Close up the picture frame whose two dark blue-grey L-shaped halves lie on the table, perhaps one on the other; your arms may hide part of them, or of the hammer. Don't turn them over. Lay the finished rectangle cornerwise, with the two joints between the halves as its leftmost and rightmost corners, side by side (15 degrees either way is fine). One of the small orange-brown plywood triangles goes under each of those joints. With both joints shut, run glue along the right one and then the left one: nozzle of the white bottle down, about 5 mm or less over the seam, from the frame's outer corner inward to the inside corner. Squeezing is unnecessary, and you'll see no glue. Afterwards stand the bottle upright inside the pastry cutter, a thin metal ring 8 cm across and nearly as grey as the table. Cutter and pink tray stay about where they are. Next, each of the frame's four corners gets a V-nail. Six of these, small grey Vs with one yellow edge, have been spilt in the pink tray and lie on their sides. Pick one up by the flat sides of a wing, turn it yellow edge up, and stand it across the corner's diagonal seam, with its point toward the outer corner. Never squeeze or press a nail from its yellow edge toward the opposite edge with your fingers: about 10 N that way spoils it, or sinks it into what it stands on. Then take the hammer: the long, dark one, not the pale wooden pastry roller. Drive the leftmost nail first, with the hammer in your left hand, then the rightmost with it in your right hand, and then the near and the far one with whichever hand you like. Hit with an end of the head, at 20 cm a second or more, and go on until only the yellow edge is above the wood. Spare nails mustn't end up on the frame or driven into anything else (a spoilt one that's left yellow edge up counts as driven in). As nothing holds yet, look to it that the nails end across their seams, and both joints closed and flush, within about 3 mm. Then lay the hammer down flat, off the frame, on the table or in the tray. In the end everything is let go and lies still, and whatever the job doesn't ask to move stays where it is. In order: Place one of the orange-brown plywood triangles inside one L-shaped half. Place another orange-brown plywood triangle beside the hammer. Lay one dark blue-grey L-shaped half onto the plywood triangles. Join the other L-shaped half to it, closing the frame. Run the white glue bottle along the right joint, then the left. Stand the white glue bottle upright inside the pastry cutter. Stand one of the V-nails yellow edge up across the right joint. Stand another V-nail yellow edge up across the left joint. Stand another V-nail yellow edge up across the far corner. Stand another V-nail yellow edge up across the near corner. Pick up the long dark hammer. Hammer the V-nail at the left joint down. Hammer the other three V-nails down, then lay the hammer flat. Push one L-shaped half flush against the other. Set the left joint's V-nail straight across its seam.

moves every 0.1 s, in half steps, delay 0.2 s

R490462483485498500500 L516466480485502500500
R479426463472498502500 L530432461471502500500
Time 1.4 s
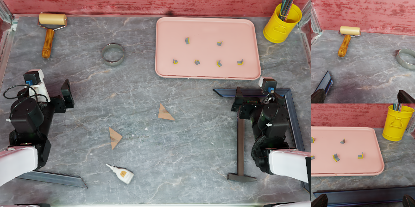C566 R579687344508533594600497492088 L423682348495531595600496506088

R473384451463498504500 L542396448460504501500
R468386443453498503500 L544394440452502501500
R475434426433500502500 L538444424431500501500
R479470413419500500500 L534482410418498504500
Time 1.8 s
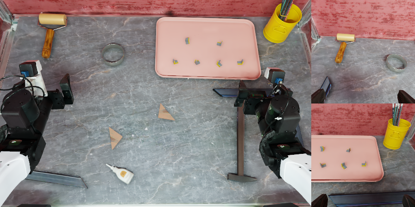C566 R575667341506535594600498495088 L429663345499533594600496502088

R482468403419500500500 L532482401415496505500
R480448401425500499500 L529464398421496507500
R480436401429500501500 L529454400425496508500
R479436400429500501500 L525454397425496508500
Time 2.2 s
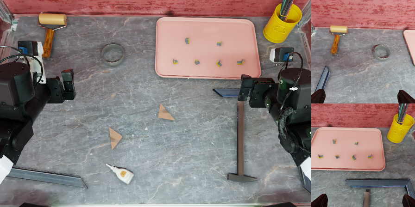C566 R570650334502558582600499498088 L438647337502557582600497500088

R479434398429500501500 L524452395427496508500
R478430394431500501500 L523446392428496511500
R488466411446502501500 L505474410443494511500
R501502425459502499500 L487508428459492511500
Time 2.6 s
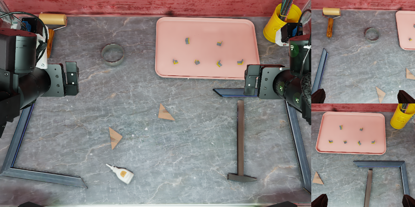C566 R565631327501576565600499500088 L446632328504577564600497497088

R509530440468502497500 L475534443470492510500
R505522462480502498500 L479524463481494509500
R500508479489502501500 L483512479490494505500
R498502485 L488508484493494504500
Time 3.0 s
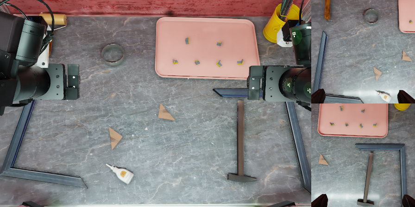C566 R564628319501587550600499500088 L448629320502587550600499498088

R498498491 L490504491495496503500
R497496497 L493502494
R498494499
hold
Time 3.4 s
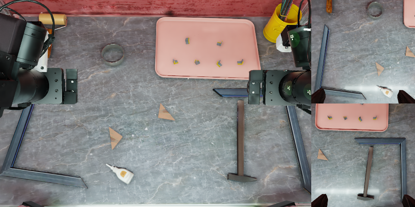C566 R564630316501589546600499499088 L446631317500589546600500500088

L499496502
L501496502
L501496502
L501496502
L501496502
L501496502
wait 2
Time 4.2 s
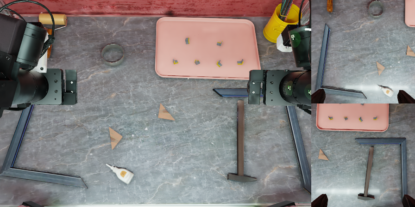C566 R564629316501588547600500499088 L446631317499589546600501500088

hold
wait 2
L518546497498498499495
L533592493494498498495
L546628490492496498492
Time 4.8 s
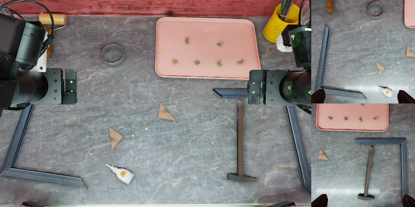C566 R564629316501588547600500499088 L446631317499589546600501500087

L553626496498494493494
L557616506505492489492
L556614508508490488495
L558614508498486485492
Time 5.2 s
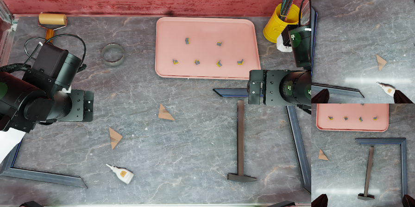C566 R564629316501588547600500499088 L452653313497593536600503500077

L560616509488482482494
L562624507481480480492
L566638496471480477495
L562628488471482479494
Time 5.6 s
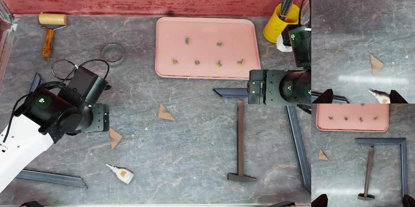C566 R564629316501588547600500499088 L459672313498595531600500506067

L559610490473484478500
L551584490481488480500
L541568487484490483500
L529542487489494488500
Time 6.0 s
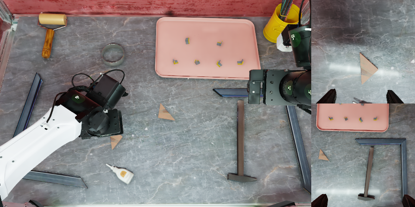C566 R564629316501588547600500499088 L466692312502599516599496515061

L518524487492498491500
L510514486493500494500
L507512483493500496500
L503512482492500498500
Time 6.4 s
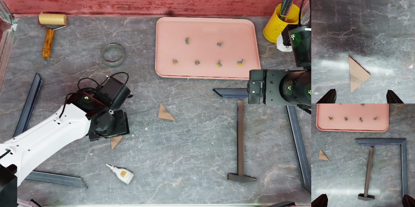C566 R564629316501588547600500499088 L470697312506599513598492519061

L501512482492500498500
L501510484494500500500
L499508487
L500504492
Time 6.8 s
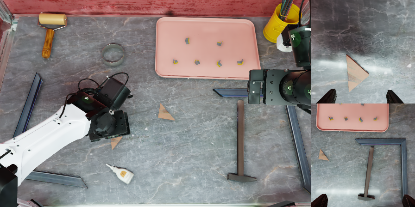C566 R564629316501588547600500499088 L471698312507599512598490519061

L497504495
L497502497
hold
hold
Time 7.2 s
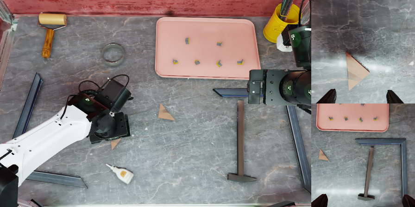C566 R564629316501588547600500499088 L471698310508599510598491519061

L500518500495502503500
L500532500490502507500
L501540498487502509500
L503532503490504507500
L506512508
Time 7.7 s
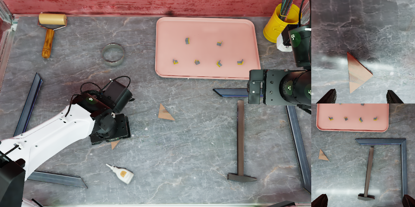C566 R564629316501588547600500499088 L470703309504600506598495520061

L509502513500504500500
L511502513500502500500
L511506513
L509510511498502501500
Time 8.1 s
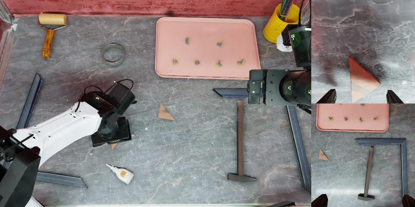C566 R564629316501588547600500499088 L470707308501600500598499520061

L507508510
L509506511500504500500
L509500511
L509500511
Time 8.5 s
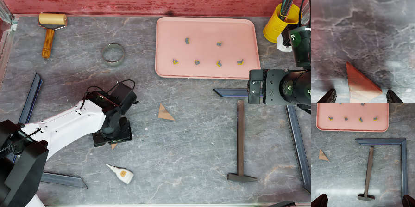C566 R564629316501588547600500499088 L470710308499600498598501520061

L509500511
L509500511
L509500511
L507500510
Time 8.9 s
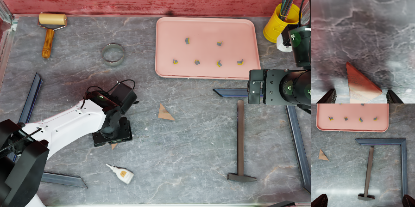C566 R564629316501588547600500499088 L470710309499600498598502520061

L506500508
L505500505
L503500505
L503500505
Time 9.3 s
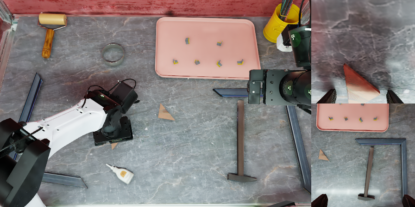C566 R564629316501588547600500499088 L470710309499600498598502519060

L503500503
L503500505
L503500503
L503500503
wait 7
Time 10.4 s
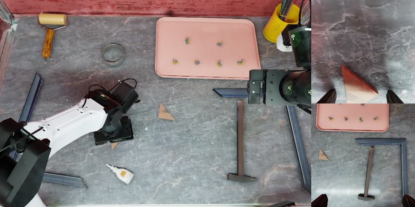C566 R564629316501588547600500499088 L471710309499600498598501518060

L500500500500498500470
L500500500500498500470
L499498498498498501484
L495498495498498501493
L495498495498498501493
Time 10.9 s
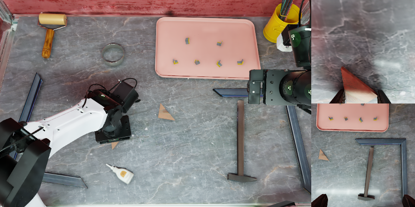C566 R564629316501588547600500499088 L471710310499600500598501518037

L494498492496498501493
L494498492
L494498492
L493462494
L492426498
L466422515
L440432527
L427454523
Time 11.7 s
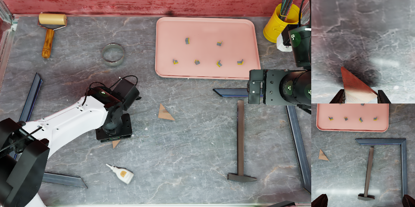C566 R564629316501588547600500499088 L472706311501600499598499518037

L423472524496502505490
L427478529498506506490
L427482537501506504504
L437486532501506504500
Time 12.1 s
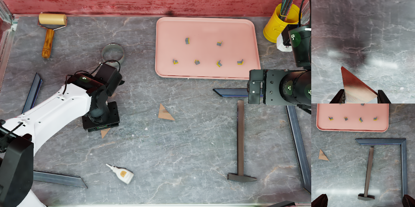C566 R564629316501588547600500499088 L463701318501600498598499522037

L448506521498506506500
L462522510496508505490
L468528510496506505490
L473524507499506504504
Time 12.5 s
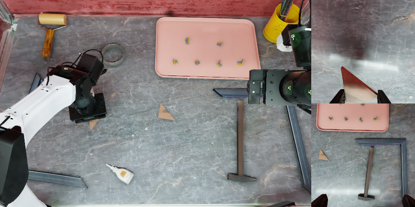C566 R564629316501588547600500499088 L454700324502600500598499522037

L477522502
L485522496
L488524492496502505490
L488524490496502505490
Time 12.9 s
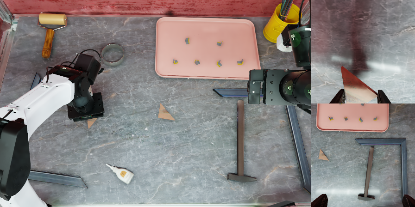C566 R564629316501588547600500499088 L452704326502600500598498520037

L488522490496500505504
L489522488
L488518490
L487514488496500505490
